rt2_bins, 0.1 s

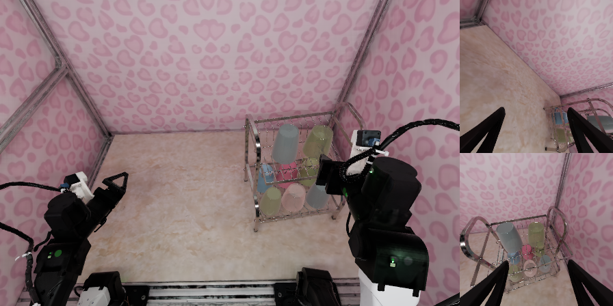R 205 -335 440, 94 -12 -32, -12 -99 0, 87. L 264 273 268, 94 -20 -26, 9 -61 78, 93. Camera -132 -77 875, 64 1 -76, -1 -100 -2

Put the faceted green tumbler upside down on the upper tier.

0 128 128 128 128 128 128 17 128 128 128 128 128 128 0
